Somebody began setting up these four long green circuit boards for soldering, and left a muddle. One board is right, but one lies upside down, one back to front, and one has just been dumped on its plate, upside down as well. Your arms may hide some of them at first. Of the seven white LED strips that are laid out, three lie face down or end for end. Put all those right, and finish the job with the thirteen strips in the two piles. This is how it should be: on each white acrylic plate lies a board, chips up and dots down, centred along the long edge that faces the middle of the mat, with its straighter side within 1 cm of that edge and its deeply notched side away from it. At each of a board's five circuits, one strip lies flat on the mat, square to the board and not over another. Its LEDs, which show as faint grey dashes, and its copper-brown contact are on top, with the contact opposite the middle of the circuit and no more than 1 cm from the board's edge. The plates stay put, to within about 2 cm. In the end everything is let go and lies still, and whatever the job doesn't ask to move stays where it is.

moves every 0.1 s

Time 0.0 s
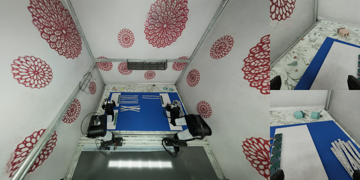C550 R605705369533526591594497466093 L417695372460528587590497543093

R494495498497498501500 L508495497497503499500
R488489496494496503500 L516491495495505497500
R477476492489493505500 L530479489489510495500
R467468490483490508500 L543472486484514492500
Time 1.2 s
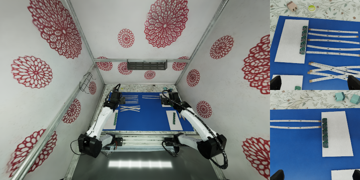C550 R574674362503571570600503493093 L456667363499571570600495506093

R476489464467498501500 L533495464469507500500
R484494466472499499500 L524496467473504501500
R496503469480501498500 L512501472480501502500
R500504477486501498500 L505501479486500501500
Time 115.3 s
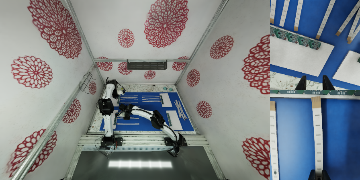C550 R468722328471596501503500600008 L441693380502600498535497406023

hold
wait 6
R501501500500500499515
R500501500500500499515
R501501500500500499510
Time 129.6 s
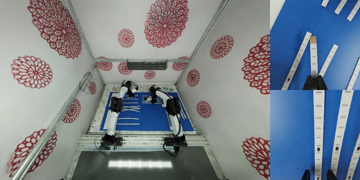C550 R554722378499600502509499600023 L492708400543589512549488414008

R500481501 L470461490479422510500
R500471503 L468467491482419511500
R514470497501508500500 L466476489486417512500
R529474489499515500500 L465481488490416513500
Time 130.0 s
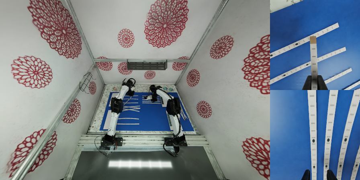C550 R555716379498600503512498599023 L487704399522596516595484472008

R554482477498527499500 L464482488496415513500
R568484472499536499500 L464479489502415513500
R575487471501542500500 L463478491509415513500
R574488477504544500500 L462479490513416514500
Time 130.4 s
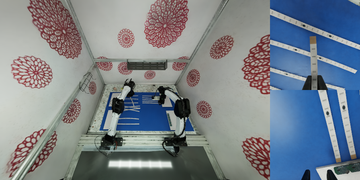C550 R577713367500600497546503589023 L480704398496598519588495546008

R573490480505544499500 L461487488516417516500
R572492480505544499500 L460496487518419518500
R573492479504544498500 L460505487519425520500
R574492478503544498500 L460514486518430521500
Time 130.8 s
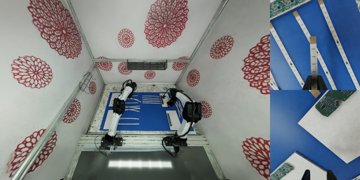C550 R601712358499600498581502559023 L471704396470593519535492593008

R575492477503544497500 L461522489512446519500
R575493475502544497500 L464523492507461517500
R571494475502541497500 L468517495504476513500
R568493476501539496500 L473511497503485510500
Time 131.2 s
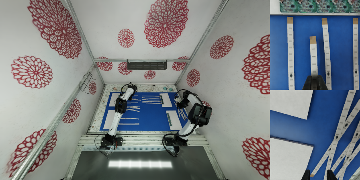C550 R624711350499600499599502516023 L466713394456589510501489599008

R555494480500532496500 L473508497503490509500
R544493485500526496500 L473510497502493508500
R528493493500517497500 L477506498502495508500
R516495498500510498500 L481498502503497507500
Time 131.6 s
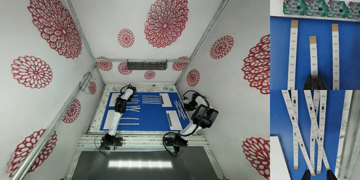C550 R637709345500600501599500490023 L462718392453588507496490599008

R507498500499505498500 L482492503504497506500
R504499500499503499500 L482492502503498506500
R503499501 L483492501503498506500
R503499501 L483492501503498506500
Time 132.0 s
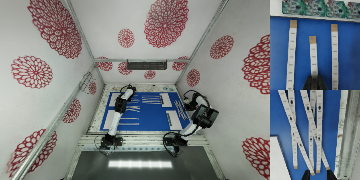C550 R637709344500600501599500488023 L462718393453588508496489599008

R502499502 L483492501503498506500
R502499502 L483492501502498506500
R502500502 L483492501502498506500
R502501500 L485492501501498506500
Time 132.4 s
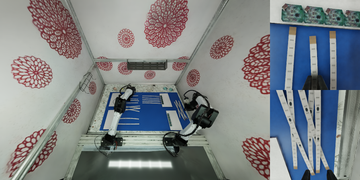C550 R638709345501600501599499487023 L460718393452587508495488599008

L492493499501499504500
L501493499
L504494497
L504495497
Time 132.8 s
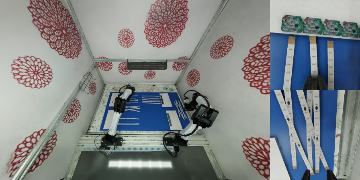C550 R638709345501600500599499486023 L456717394448585508494486599008

L503495498
L503496498
L503498499
L503499500
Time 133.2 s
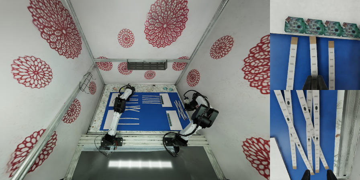C550 R638709345501600500599499486023 L457716393448585508494487599008

L503500500
L502500501
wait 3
R499504504 L501500501500500499515
R498508508500498500500 L501500501500500499515
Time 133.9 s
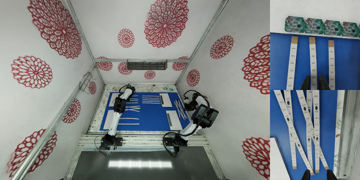C550 R638709345501600499599499486023 L457716393448585508494487599018

R499516515501498499500 L501500501500500499510
R500523521503498499500
R502526523504498498500 L501497500
R503527522505499498500 L501493500501500499500
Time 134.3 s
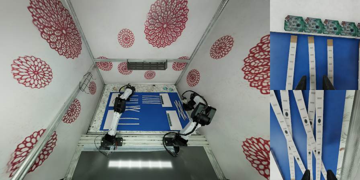C550 R638716349501600499599499488023 L457715393448585509494486599023

R503524516505499498500 L502484501502500499500
R501522511504500498500 L503477500503501499500
R498518504 L508474489502501494500
R496516501501500500500 L513474477501501490500
